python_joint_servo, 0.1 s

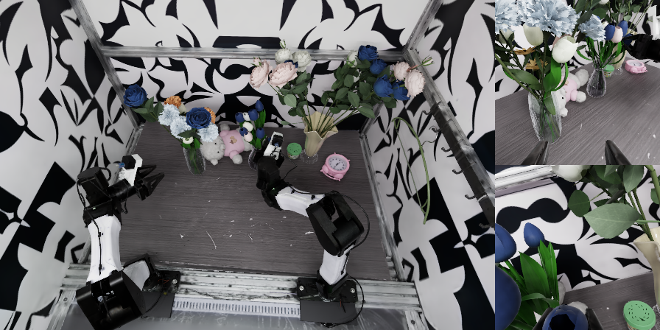R joints 38 103 58 44 44 13, 458 -97 248, 99 -11 -1, -11 -97 -21, 22. L joints 29 54 41 -12 68 24, 286 280 277, 73 -66 -18, -67 -74 2, 42. Camera -164 -40 997, 56 3 -83, 5 -100 0
right.servo_j([0.660, 1.805, 1.010, 0.775, 0.760, 0.229])
right.gripper.move(0.022)
left.servo_j([0.502, 0.946, 0.712, -0.208, 1.179, 0.422])
left.gripper.move(0.042)

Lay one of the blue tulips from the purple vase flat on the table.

right.servo_j([0.660, 1.779, 1.017, 0.743, 0.760, 0.228])
right.gripper.move(0.018)
